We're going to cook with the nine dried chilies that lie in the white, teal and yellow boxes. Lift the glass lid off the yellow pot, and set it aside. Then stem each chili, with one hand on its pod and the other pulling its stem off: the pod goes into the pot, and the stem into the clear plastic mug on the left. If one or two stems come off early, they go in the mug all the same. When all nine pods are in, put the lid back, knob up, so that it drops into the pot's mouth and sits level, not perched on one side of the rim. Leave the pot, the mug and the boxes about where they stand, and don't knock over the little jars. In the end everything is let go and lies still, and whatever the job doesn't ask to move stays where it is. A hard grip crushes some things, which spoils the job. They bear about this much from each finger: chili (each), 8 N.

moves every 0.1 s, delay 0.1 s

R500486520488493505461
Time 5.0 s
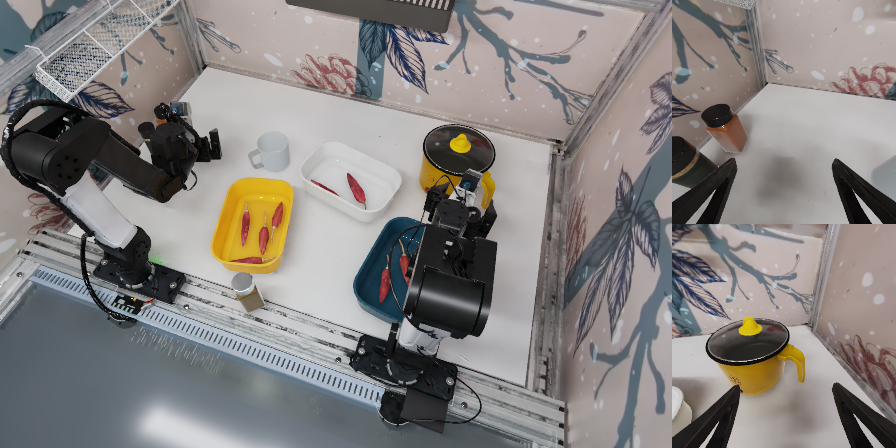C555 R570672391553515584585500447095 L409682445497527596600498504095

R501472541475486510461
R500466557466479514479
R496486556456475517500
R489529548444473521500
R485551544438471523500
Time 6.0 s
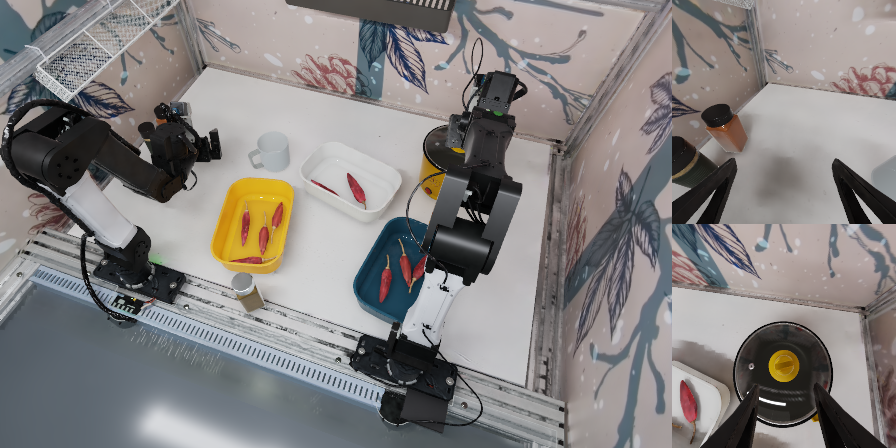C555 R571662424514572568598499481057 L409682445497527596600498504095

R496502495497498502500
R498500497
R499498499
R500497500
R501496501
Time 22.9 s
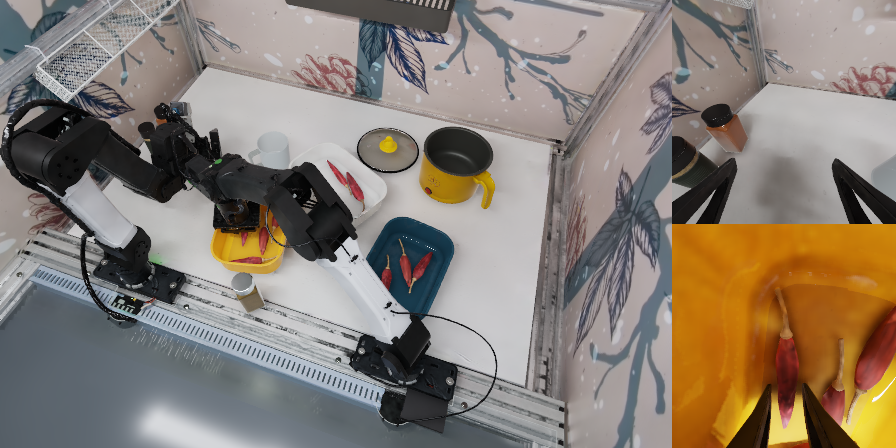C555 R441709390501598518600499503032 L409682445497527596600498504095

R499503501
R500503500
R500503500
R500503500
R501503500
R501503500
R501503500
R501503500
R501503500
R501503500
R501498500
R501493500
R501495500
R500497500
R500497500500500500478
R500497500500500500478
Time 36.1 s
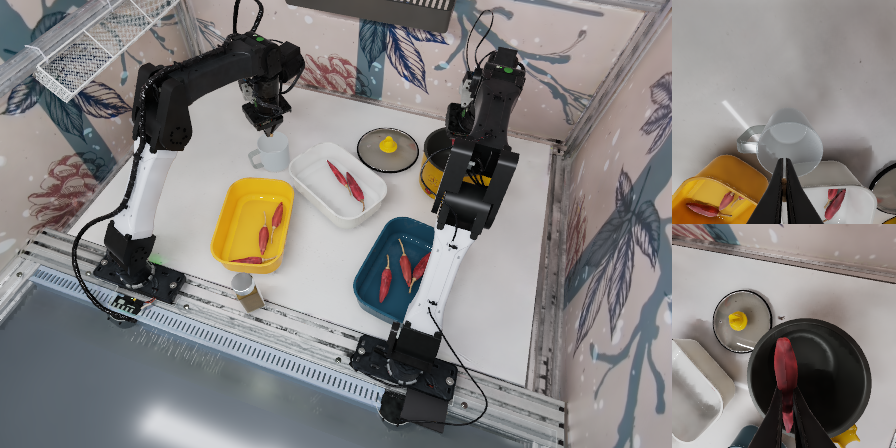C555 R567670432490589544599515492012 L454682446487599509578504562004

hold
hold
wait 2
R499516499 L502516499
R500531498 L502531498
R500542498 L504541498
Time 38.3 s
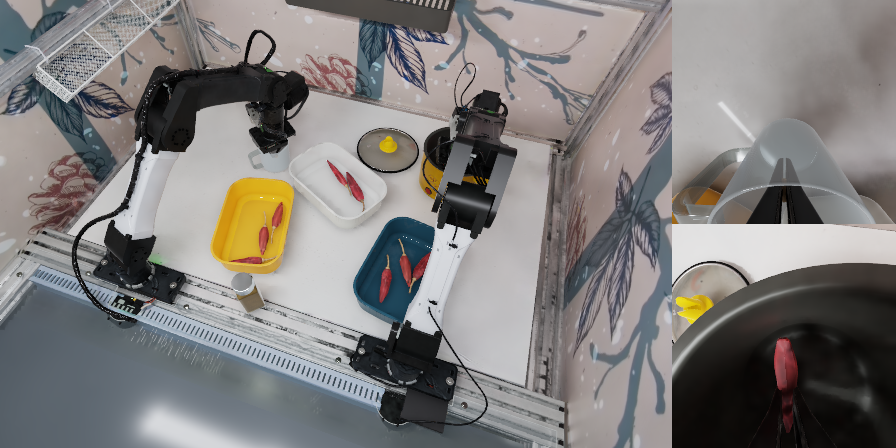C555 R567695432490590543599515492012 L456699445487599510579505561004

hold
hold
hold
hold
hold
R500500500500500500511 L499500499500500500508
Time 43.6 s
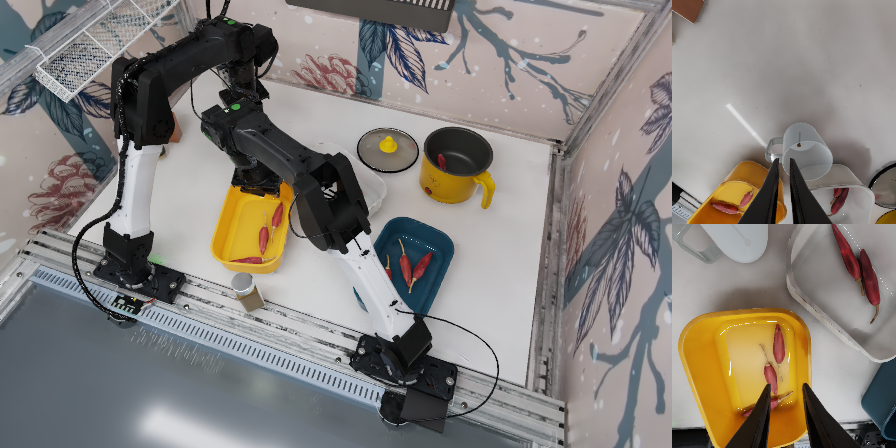C555 R462683400516597519597489479034 L442675450488599510579504561012

R494549505498498504500
R489549497497496503500
R487539500499496504500
R486524502500496504500
R488518500499496503500
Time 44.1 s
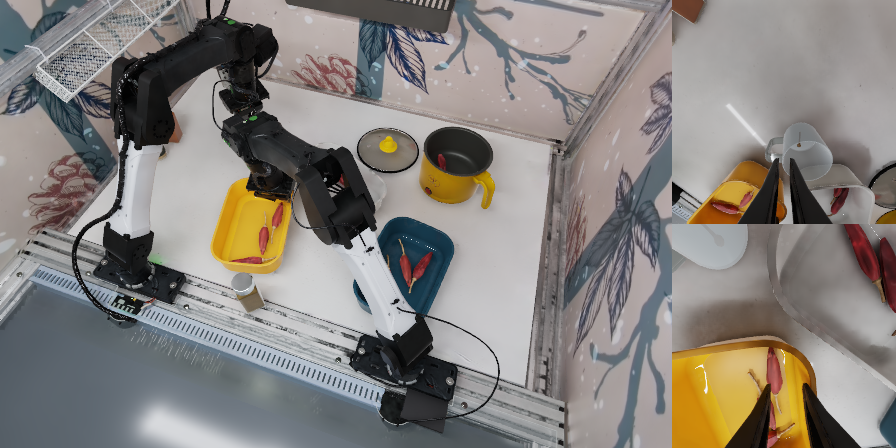C555 R465695404515597518597490476034 L442675450488599510579504561012

R491515497498497502500
R492514495497497502500
R493514494497497501500
R494514494497497501500
R495513494497497501500
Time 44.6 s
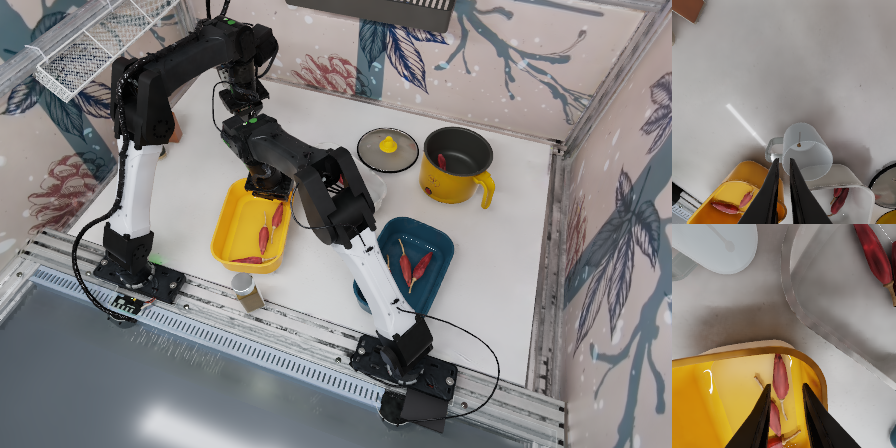C555 R463697405512597519597492477034 L442675450488599510579504561012

R497509496497498501500
R498503499
hold
R500498501
R500497502
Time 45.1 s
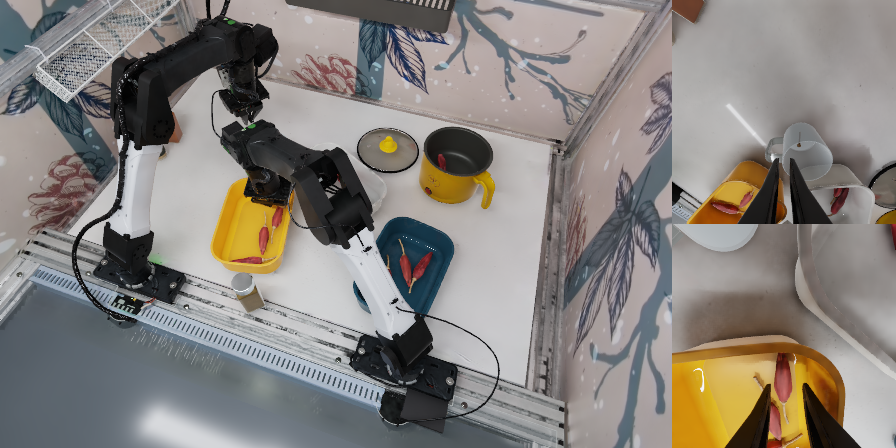C555 R462700403511598516598492479034 L442675450488599510579504561012

R500497502
R500497502
R500497502
R500497502
R501498501
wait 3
R501500495500499499500
R501500492500498499500
R502500492
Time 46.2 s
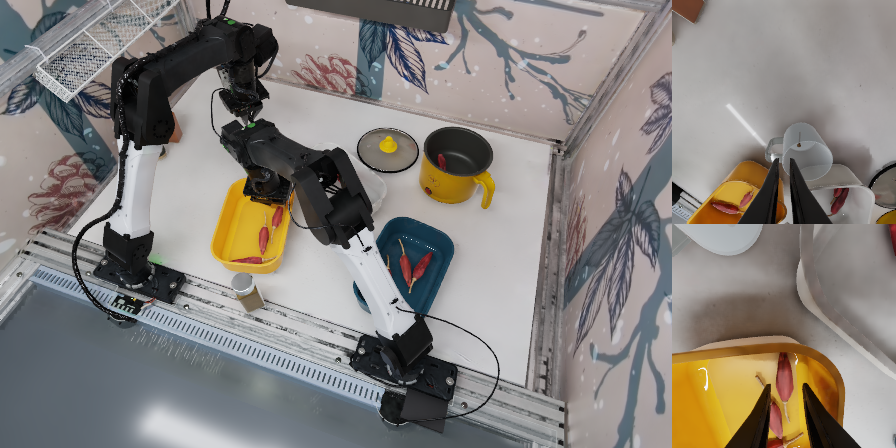C555 R462700403511598517598493479034 L442675450488599510579504561012

R501498494
R499494498
R498492500503499501500
R499492500503499501500
R499492499503499501500
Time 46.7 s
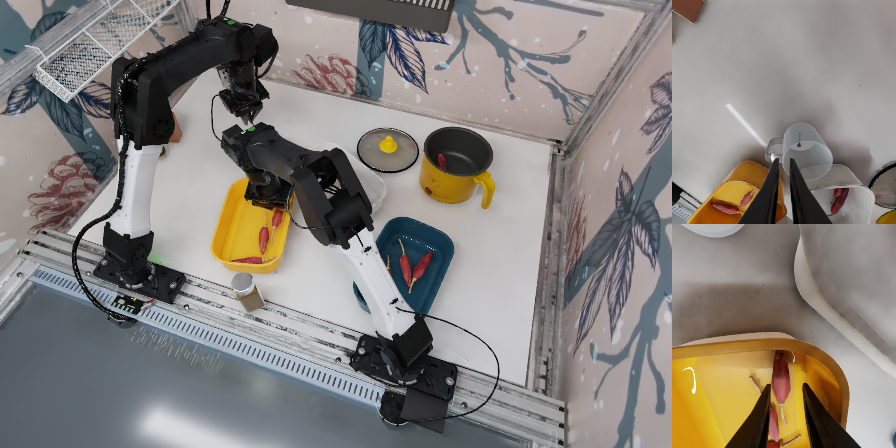C555 R462702402512598515598491480034 L442675450488599510579504561012

R499491500503499501500
R499490502503500501500
R499491503
R500496502
hold
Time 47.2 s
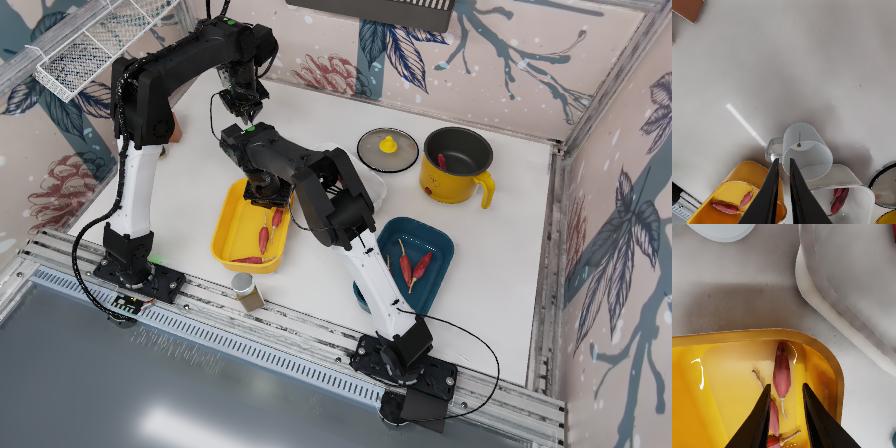C555 R462700401511598517598492481034 L442675450488599510579504561012

hold
hold
R499500503500499500500
R499500505500498501500
R499500504
R499501504
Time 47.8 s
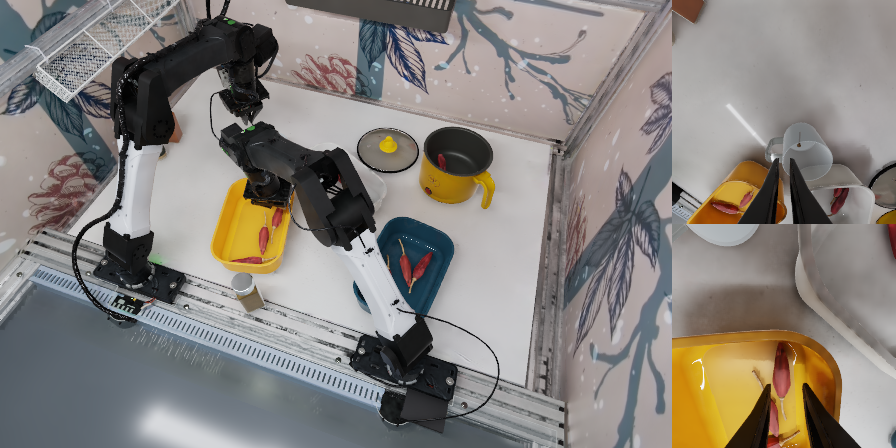C555 R462699402512598517598492481034 L442675450488599510579504561012

R499501503
R499501503
R499501503
R499501503
R498501502
R498502501
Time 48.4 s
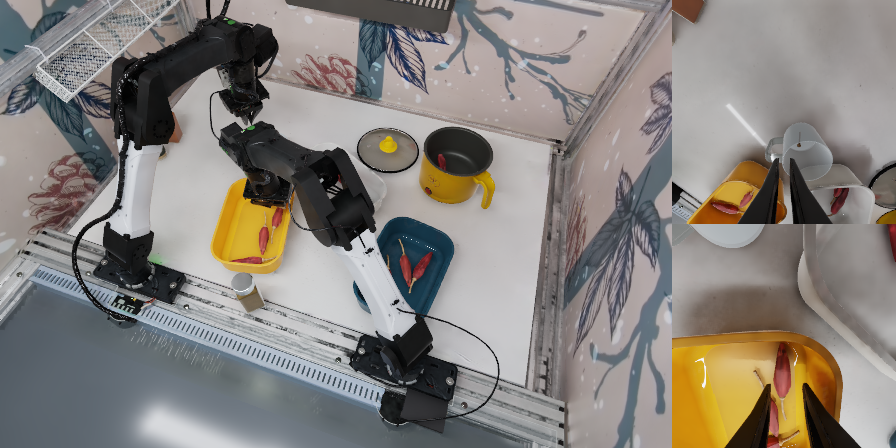C555 R462699402511598518598492483034 L442675450488599510579504561012

R499503500
R500504499
R499504499
R500504499
R500504499
R500504499
R500504499
R501503499
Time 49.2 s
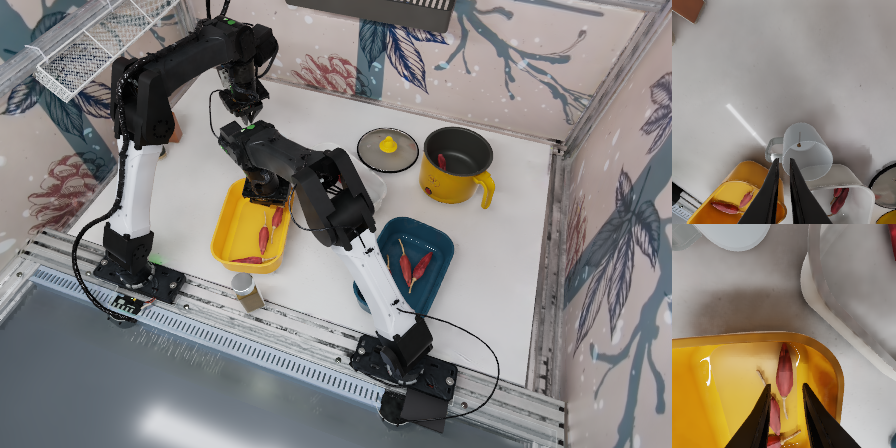C555 R461698402510598518598493483034 L442675450488599510579504561012

R501503499
R501503500
R501503500
R501503500
hold
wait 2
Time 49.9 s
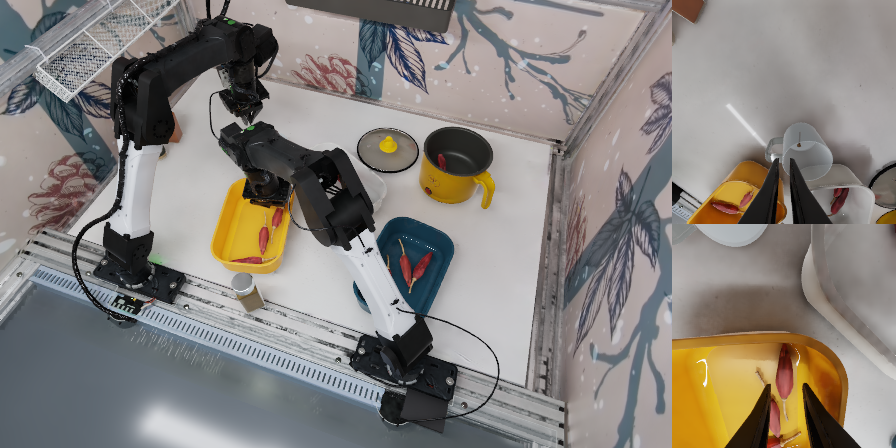C555 R461700402510598518598493483034 L442675450488599510579504561012

R502499499499501496500
R503498498499503492500
R503498498499503492500
R507499496499503492500
R508499494499502494500
R506498495500502495500
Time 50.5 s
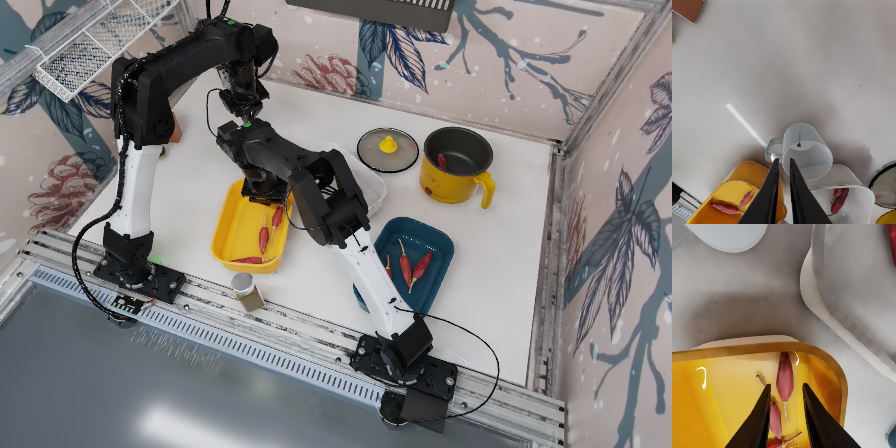C555 R461699403514598516598489482034 L442675450488599510579504561012

R504498497500501496500
R503498497501501497500
R502499498
R502500498
R502500498
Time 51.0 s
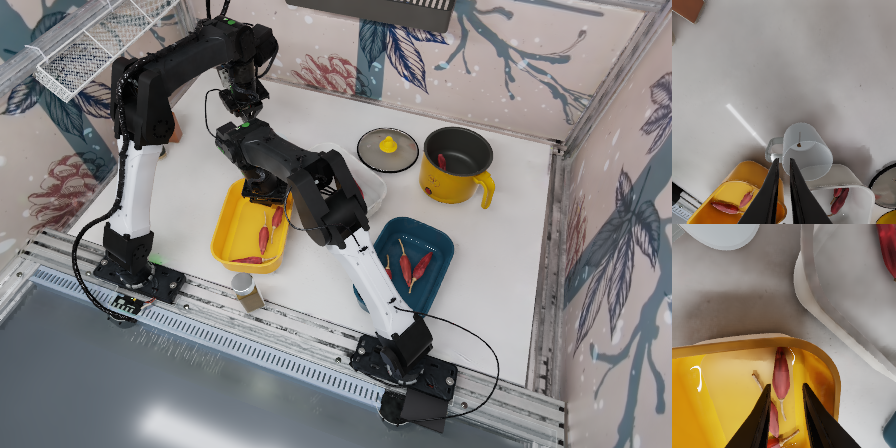C555 R462699403517597516597486481034 L442675450488599510579504561012

R502501499
R502501498
R501501498
hold
hold
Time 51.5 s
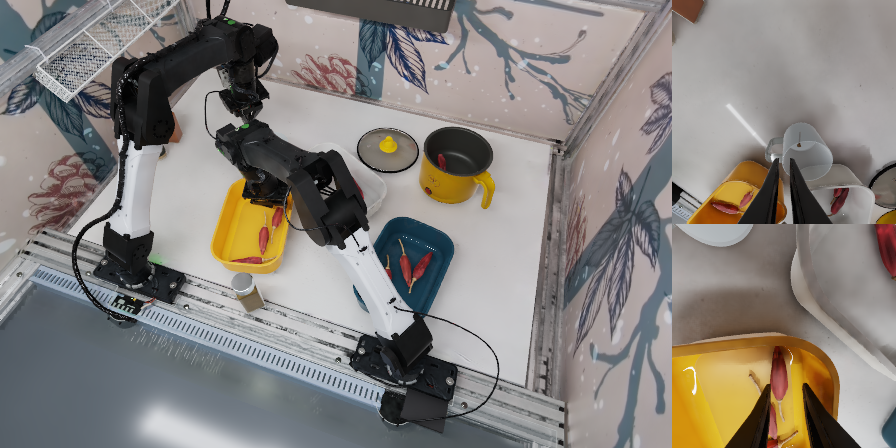C555 R463699402518597516597485481034 L442675450488599510579504561012

R499498500
R499498501
R499498501
R499498501
R499498501
R499498501
R499498501
R499498501
R499498501
R499498501
R499498501
R498499500501499504500
R497500499502498508500
R498499498501499508500
R495494501502499507500
R492492505502499506500
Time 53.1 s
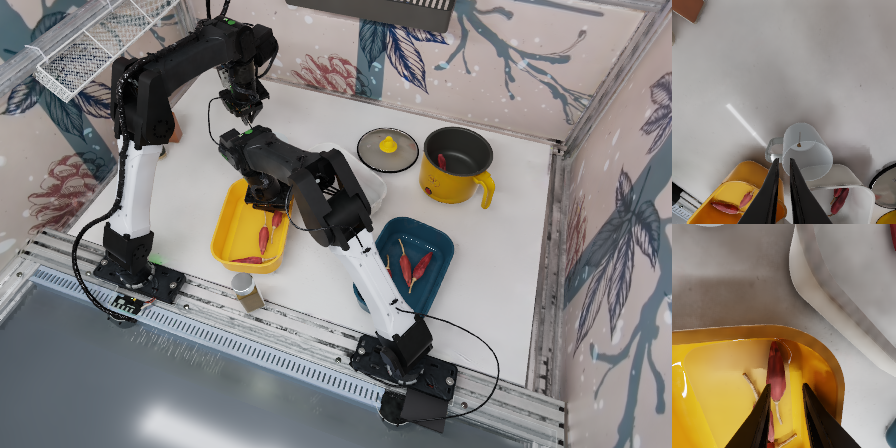C555 R463701400516597516597488481034 L442675450488599509579504561012

R495494503501499504500
R497495501500499503500
R498495501500499503500
R498495501
R500496501
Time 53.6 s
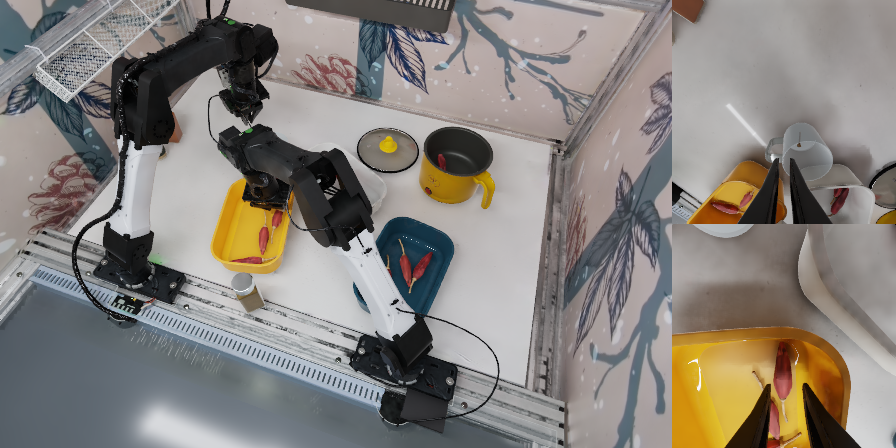C555 R461700401512598517598491482034 L442675450488599509579504561012

R501498501
hold
R502502500
R501502499
R501502499
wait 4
R500503500
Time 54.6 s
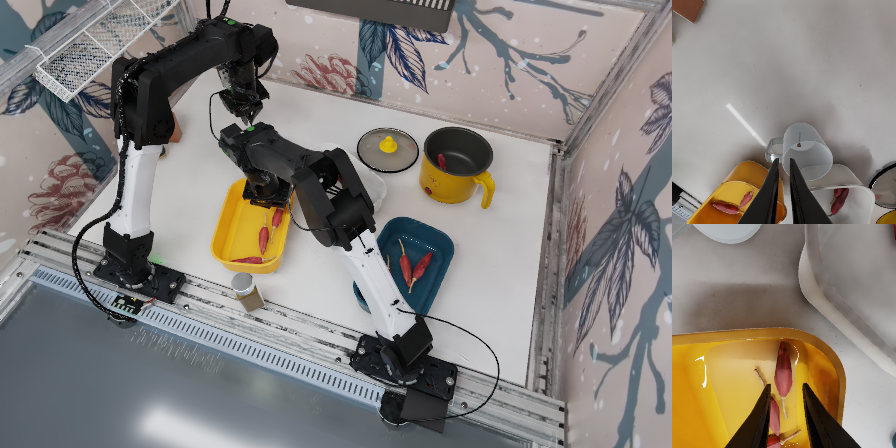C555 R461699401511598517598493482034 L442675450488599509579504561012

R499506501
R499508502
R499510502
R499513501
R500514501
R500515501
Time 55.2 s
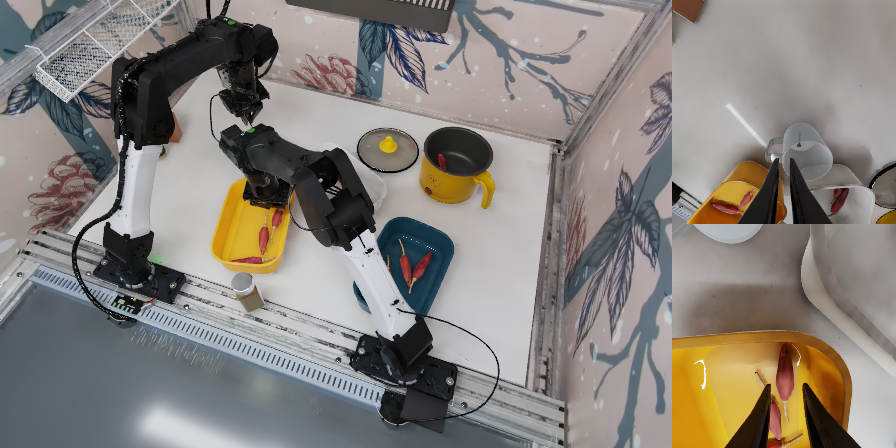C555 R461700402510598518598493482034 L442675450488599509579504561012

R500517501
R501518500
R500519500
R501520500
R501520499
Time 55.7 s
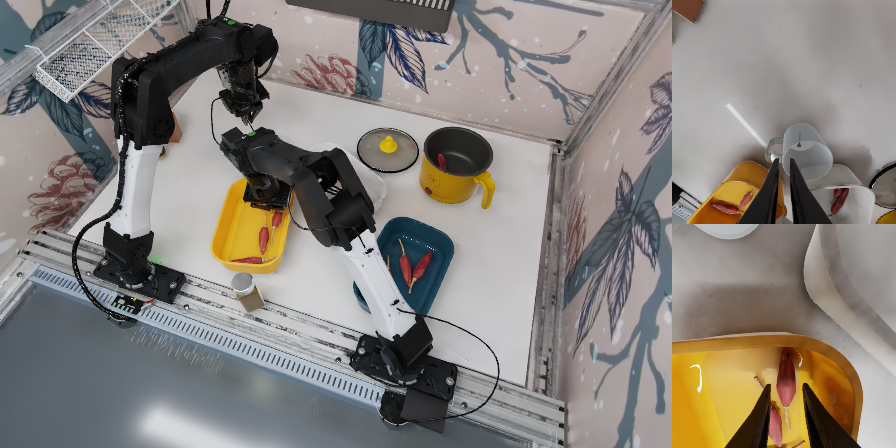C555 R461702402509598519598494482034 L442675450488599509579504561012

R501519499
R501517500
R501515500498500498500
R501515499498500498500
R502515499498500497500
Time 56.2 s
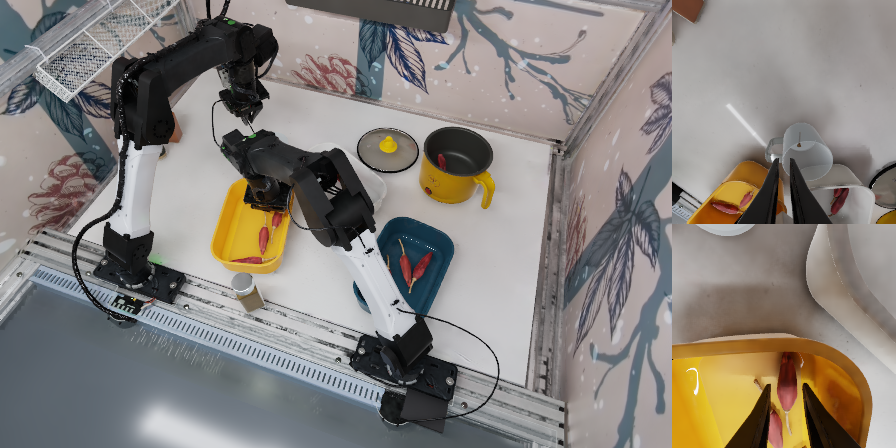C555 R461704402509598519598494482034 L442675450488599509579504561012

R502515498497500497500
R502515498497500497500
R501510499
R500503501
R499497502
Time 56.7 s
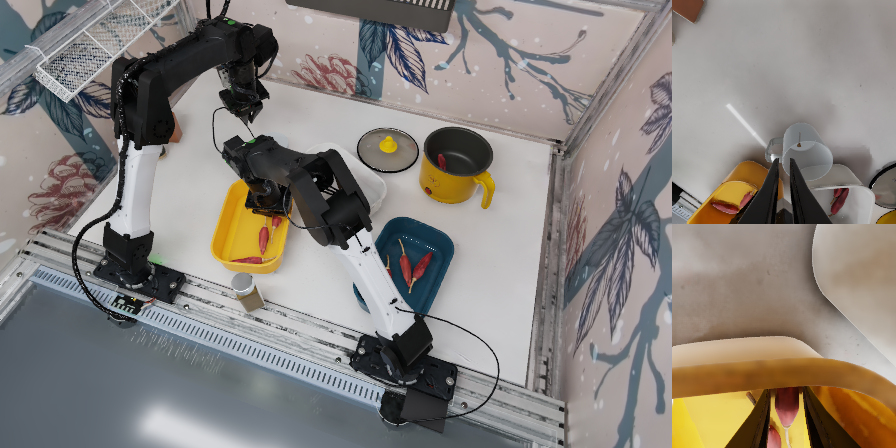C555 R461708401511598516598492482034 L442675450488599509579504561012

R499497502
R499497502
R499497501
hold
hold
R501500499500500500481
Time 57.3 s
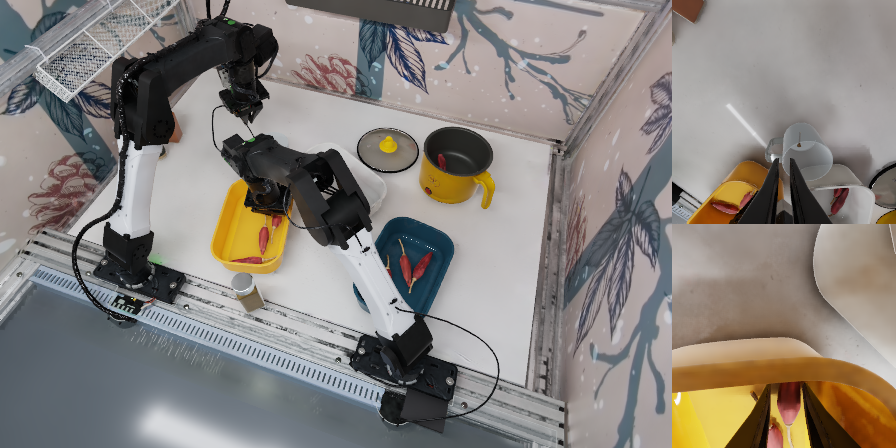C555 R461707402511598517598492482034 L442675450488599509579504561012

R501500500500500500481
R501500500501500500490
hold
hold
hold
hold
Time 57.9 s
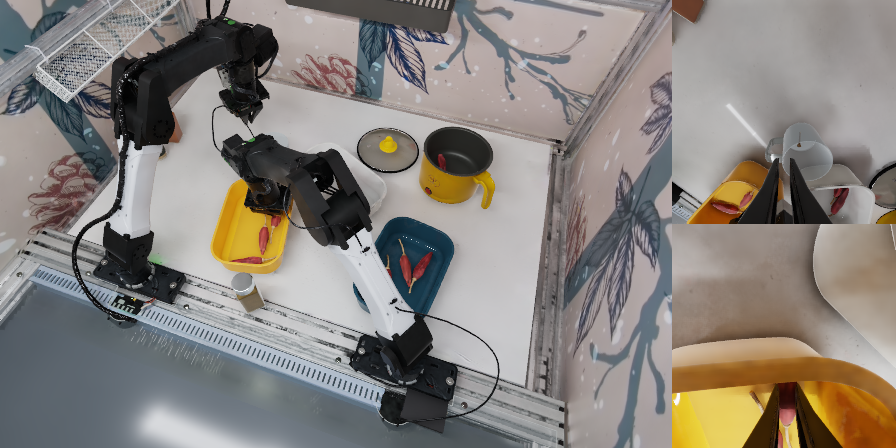C555 R461708402511598517598492482017 L442675450488599509579504561012

hold
R501498500
R501498499
R501498499
R501497499
R501497499
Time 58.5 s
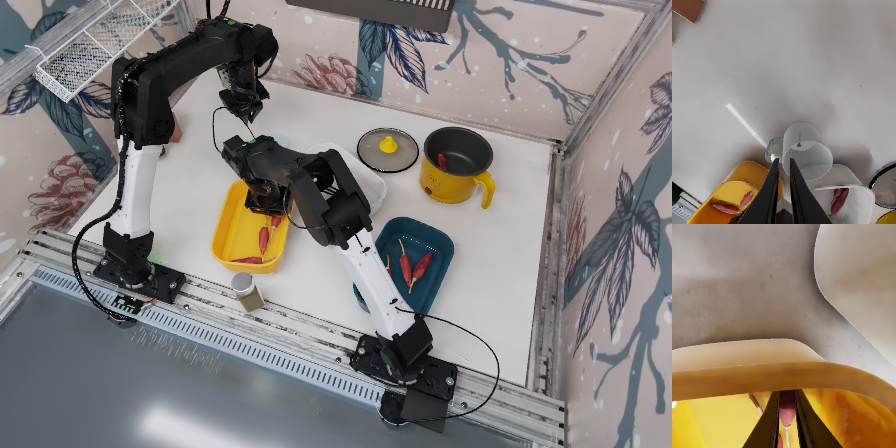C555 R461708402511598518598493482017 L442675450488599509579504561012

R500497499
R501497499
R500498499
R500498499
R500498499
R500498500
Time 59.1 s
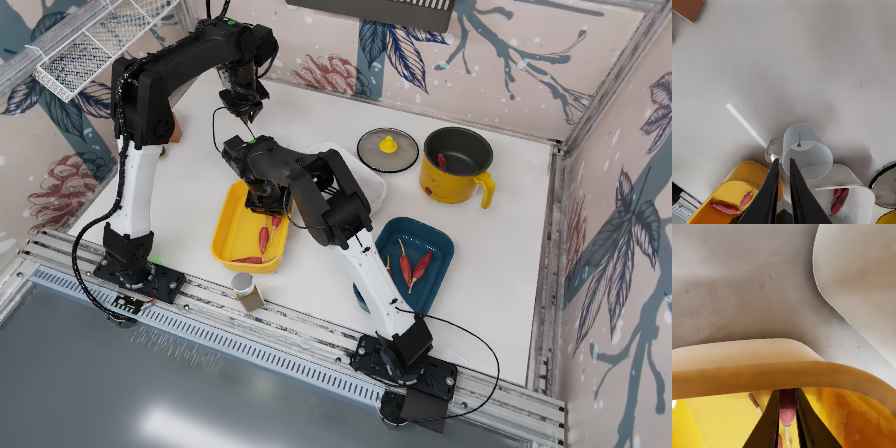C555 R461708402511598518598492482017 L442675450488599509579504561012

R500498500
R499498500
R499498500
R499498501
R499498501
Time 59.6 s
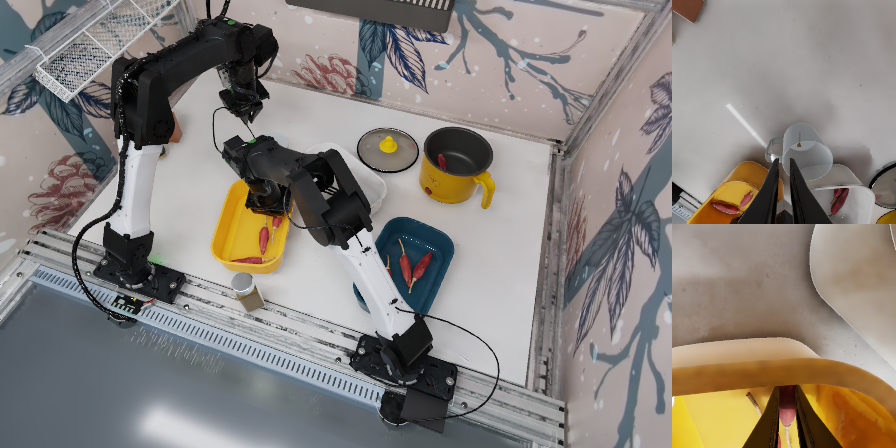C555 R462708402512598517598492482017 L442675450488599509579504561012

R498499501
R498499501
R498499501
R498499502
R498499501
R498499501
R498499501
R499487501
R499474502
R499456502
R498443501
R509442503500499504500
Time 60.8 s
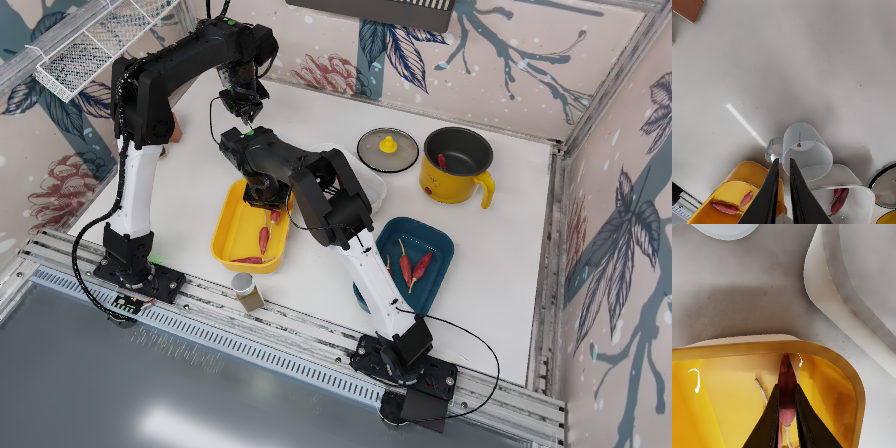C555 R461700403510598519598493482017 L442675450488599509579504561012

R521448504498499505500
R543464512497498512500
R555475523498496518500
R564485530500494524500 L518488488505505491500
R560489536503491529500 L537475475510510481500
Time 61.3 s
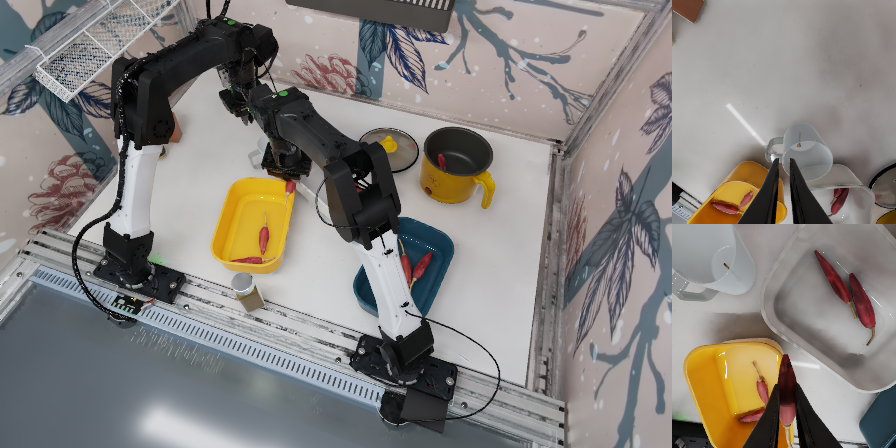C555 R476681408499598520598506479017 L442676450488599509579504561012

R552492540505488532500 L554466463514514472534
R547491541507486533500 L567453462520516465534
R545490540508485534500 L573459465522515461518
R545489539508485535500 L574471465520515461500
R523495529506487526500 L576480465519514461500
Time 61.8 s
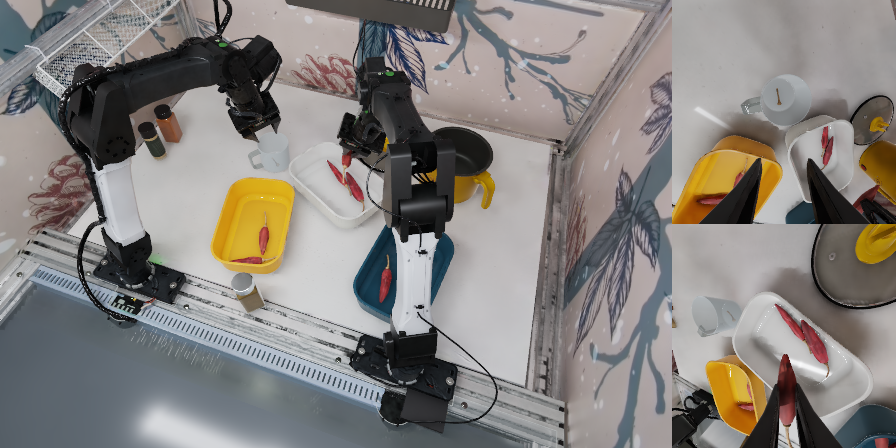C555 R504675422469592524591536480017 L456670432513597519586479547045

R501506514502488517500 L578480466519514460500
R482512499498489511500 L580473466520514457500
R477510498498490508500 L581466467521514455500
R484511501499494507500 L579462472520513457500
R490512503499496505500 L576459476519511458500
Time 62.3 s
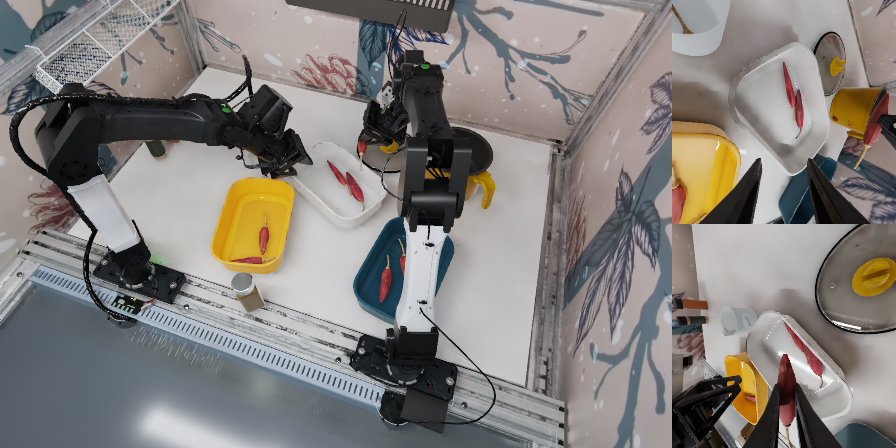C555 R512671429451583526584553490017 L478675411550583526580444523045

R493512504498497504500 L568462490515508465500
R496509503499498502500 L560471500512505472500
R497503503 L541477507508502480500
R499497501 L526475507506500485500
R499495501 L517467507506500486500
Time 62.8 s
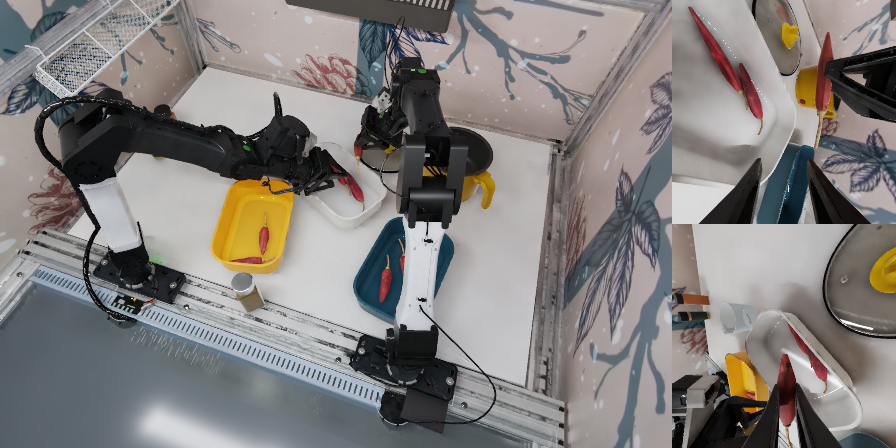C555 R510675429446581522582556492017 L498676403574561527562422507045

R500496501 L513468506505500488500
R501496500 L511471506505500490500
R501496500 L510473505504500491500
R501496500 L509475504504500492500
R501496500 L507479503503500493500
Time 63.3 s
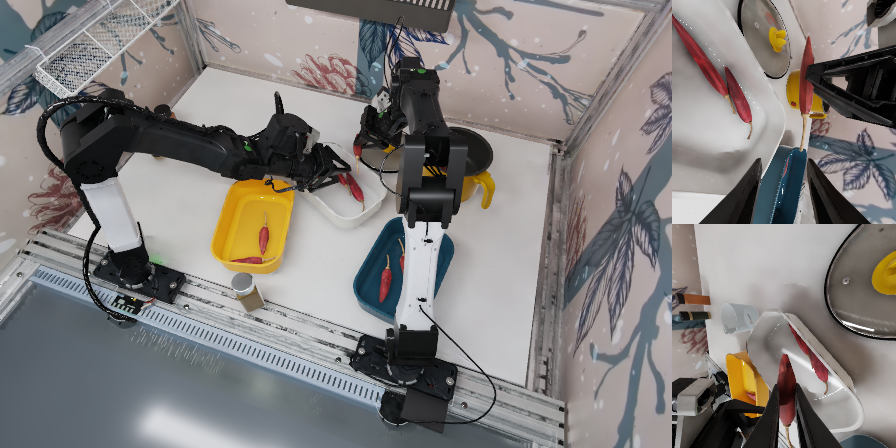C555 R510675430446581523582557492017 L500672404578556529557418505045

R501496500 L503486501502500496500
R501497500 L501492501
R501497500 L500494500
R501497500 L499496500
R501497500
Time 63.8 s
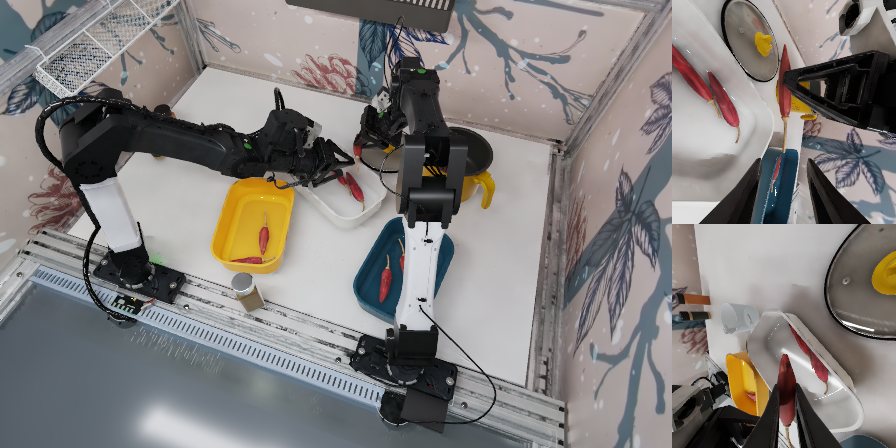C555 R510675430446581523582557492017 L502668405580551530553415503045

R501497500
R501497500 L499503499
R501497500 L499503499
L499503500
L499503500
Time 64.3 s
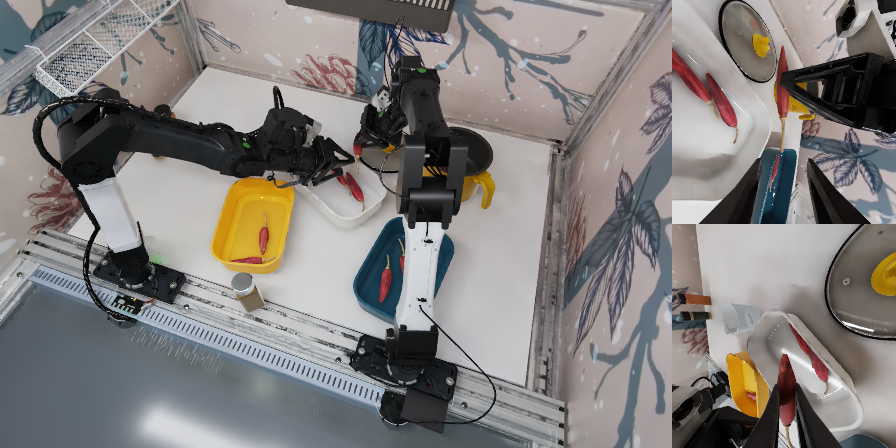C555 R510674430446581523582557493017 L502667405581551531553415502045

L499503500
L499503499
L499503499
L499503499
L499503500
L499503500
L500502500
L500502500
hold
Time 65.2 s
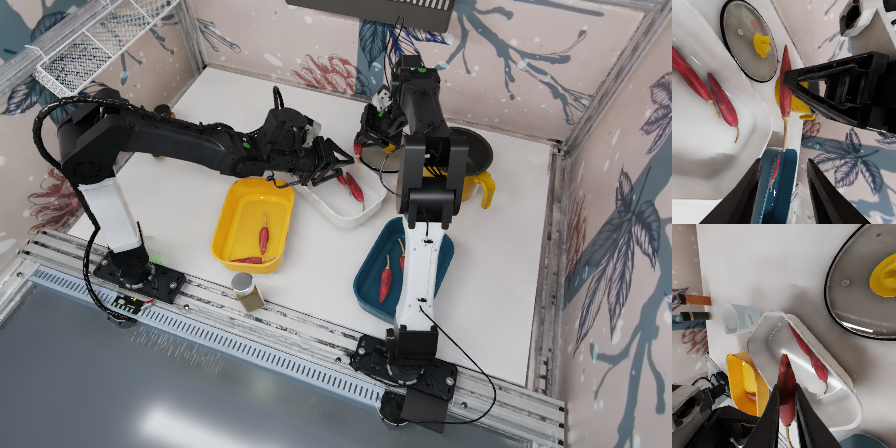C555 R510674430447581524582556493017 L502667405580551530553415503045

L509505503
L518509507
L525513510
L527518511
L523517509
L520511507
L515505505
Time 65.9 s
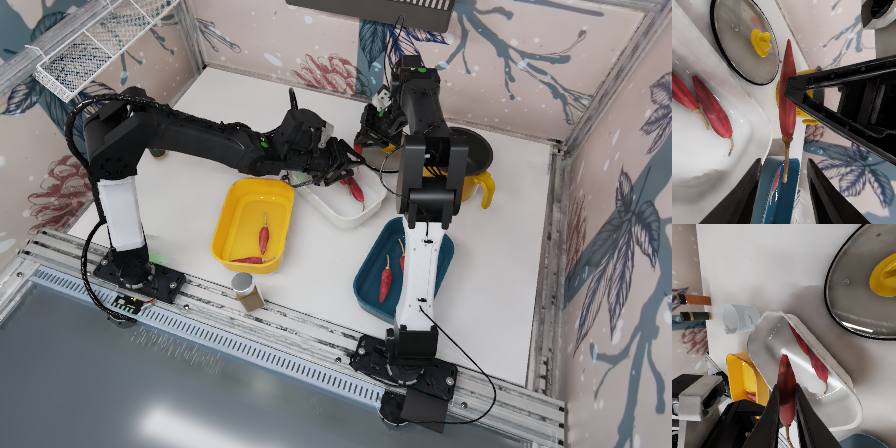C555 R510674430447581524582556493017 L509672409579553530555416503045

L512503503
L509502501
L507503501
L506504501
L506504501
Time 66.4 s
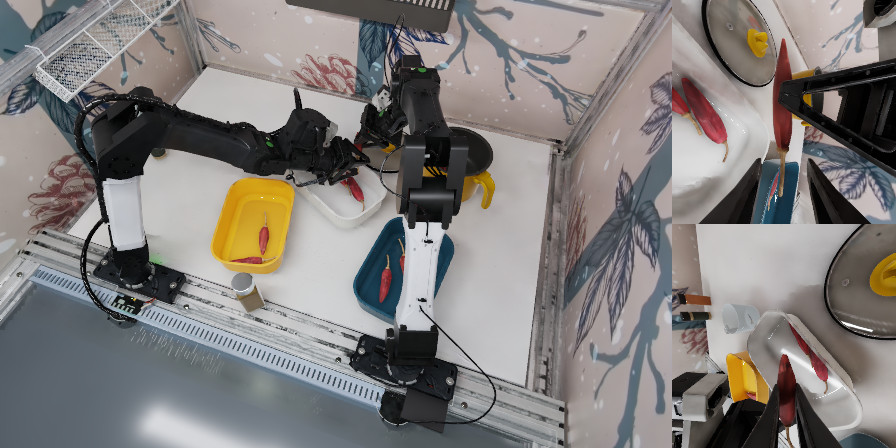C555 R510674430447581524582556493017 L511672409579553530554416503045

L506504501500500498461
L505504500500500499461
L503501500500500499481
L502499500
hold
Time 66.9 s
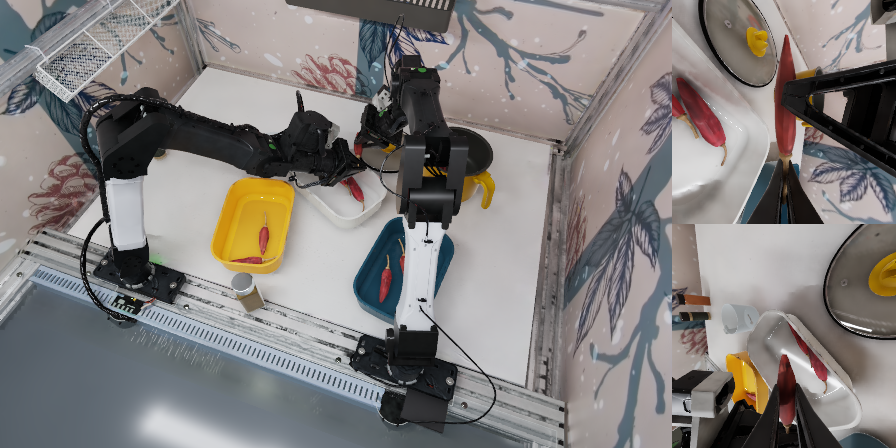C555 R510674430447581524583556492017 L512673410580552531554416503004

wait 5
L501499499500500499508
L500499499500500500508
L500500500500500500505
L499502500
L498502501
L498502501
L498502501500500501495
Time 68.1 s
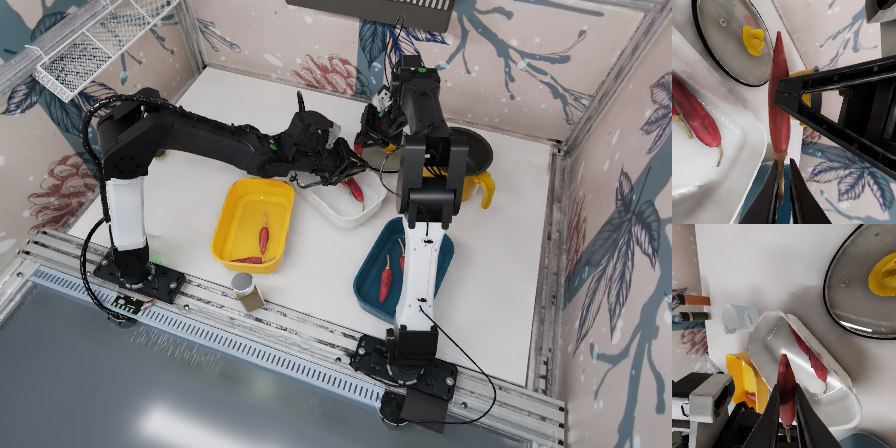C555 R510674430447581524582556492017 L513673409581551531552415503011

L498502500500500501495
L499502500
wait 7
R500501501 L499501495
R500501503 L499502490
R502500505 L494500484
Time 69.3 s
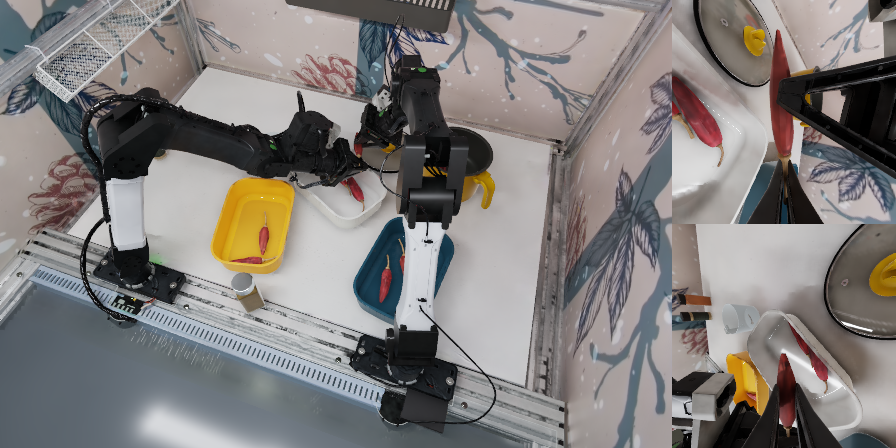C555 R510674430447581524582556492017 L513673409580551531553415503004

R505500506500500499500 L490499478
R522499507500500494500 L476500483495498506500
R537501508501500489500 L466498490491496511500
R562502503499500481500 L451497513484490520500
R582506497497501474500 L438501531479486528500
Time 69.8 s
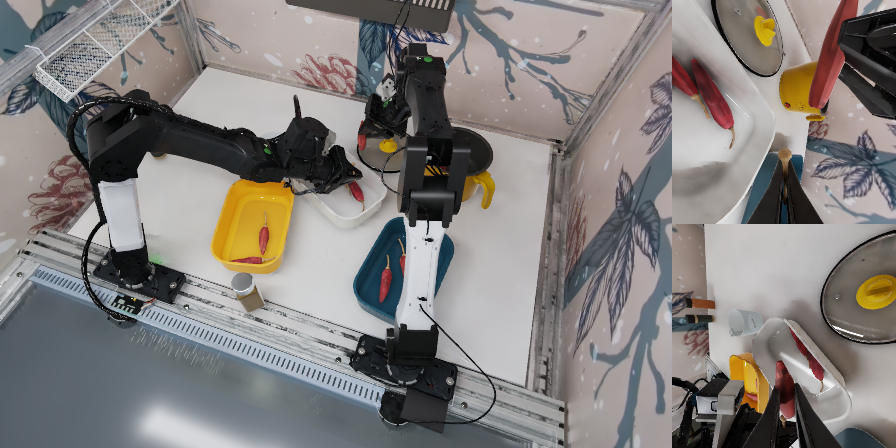C555 R515668432450582527584554495017 L508673404576557530559419506004

R592506493496500470500 L428507544475483535500
R594508489495500468500 L420515542471483539500
R590512488496499467500 L416527534468484544500
R587516488496499467500 L412540526464484547500
R580523491494499468500 L410543520463486547500
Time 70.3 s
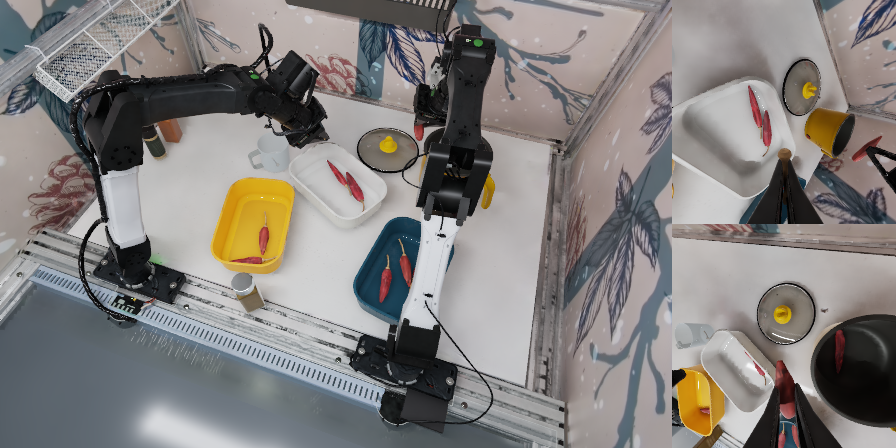C555 R548662433479592534597525492017 L489667430546584528575447538004

R576526495493499468500 L408537515465487545500
R564535499494499471500 L417533507471491536500
R554545502495499475500 L425532499477494529500
R538556502496499482500 L443536489483498521500
R527548505501499486500 L462539488489500514500
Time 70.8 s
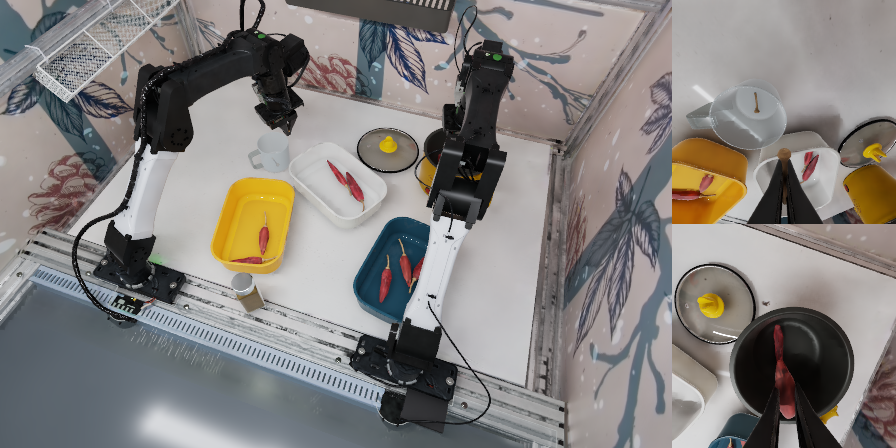C555 R570675430506596526600496492017 L465680444507600503579492561004

R521535509506499488500 L476544490492501509500
R518529512508499490500 L484546493495501506500
R516522514508500491500 L492536499498501504500
R515519514507500493500 L494532502499500503500
R514509511505501493500 L494522502499500503500
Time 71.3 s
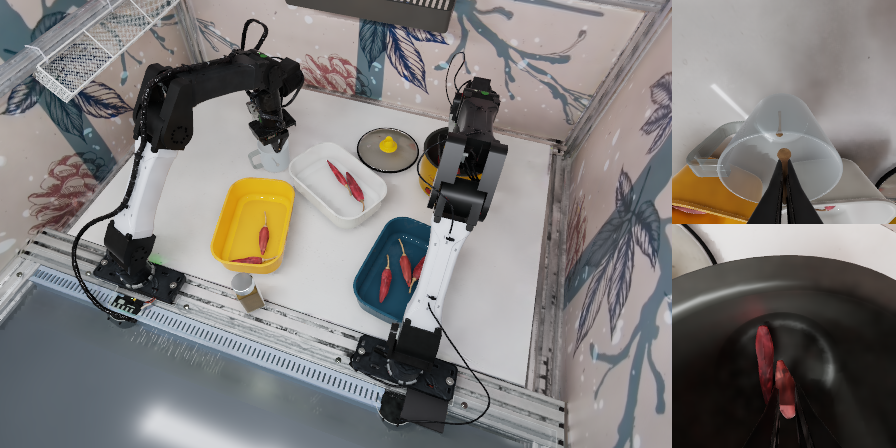C555 R573694430510596526599491494017 L459694443500600497580502560004

R513505507503501494500 L491516498497499504500
R511506501500501495500 L489511496497499504500
R509507498499501496500 L488509494496499505500
R509507497498501496500 L488509494496499505500
R509507497498501496500 L488509493496499505500
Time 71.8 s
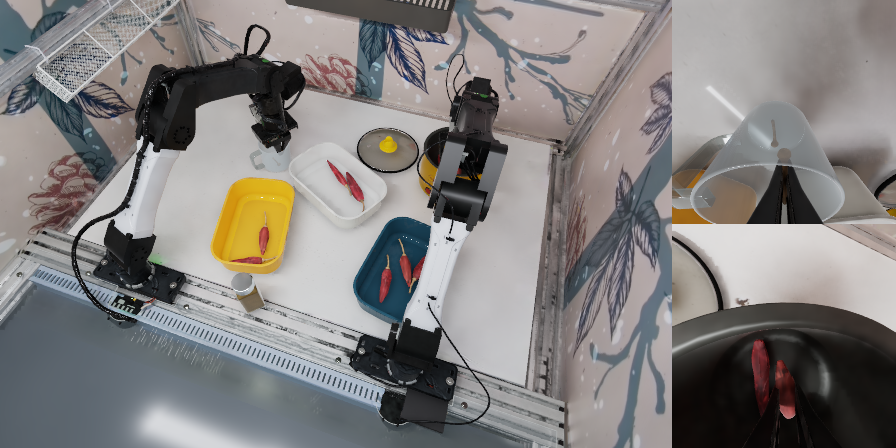C555 R574694434512594531599489493017 L460697444502600499580500560004

R508507496498500497500 L489508493496499505500
R505507496 L491506494497500504500
R502506497 L494503495498500503500
R500504499 L496501496
R499502501 L498500498
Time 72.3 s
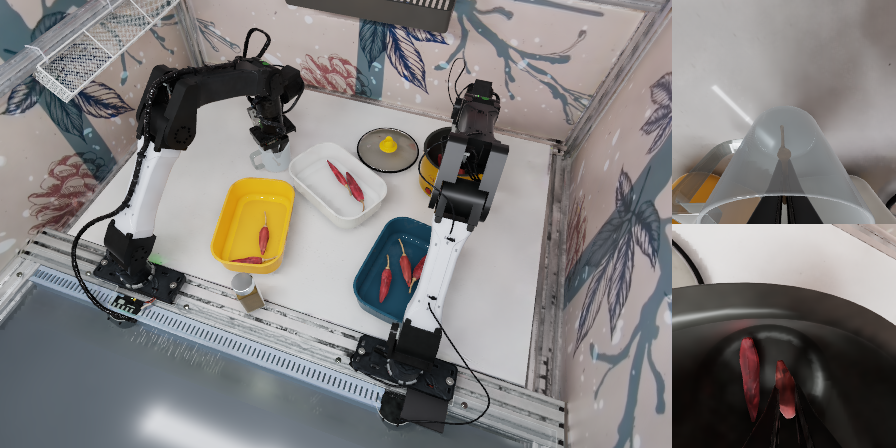C555 R576695433516594529599486493017 L458699443498600496579504561004

R499502500
R499502500
R498503500
R499502500
R499502500
R499502500
R499502500
R499502500
hold
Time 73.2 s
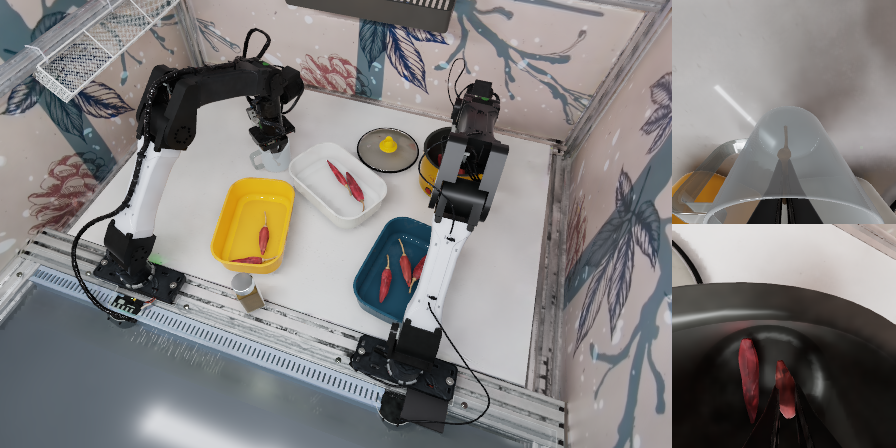C555 R576695433516594529599485493017 L458699443497600496579505561004

hold
hold
R499500500500500500513 L500499500500500500509
R500499500500500500513 L500499500500500500509
R500500500500501500508 L500499500500500500505
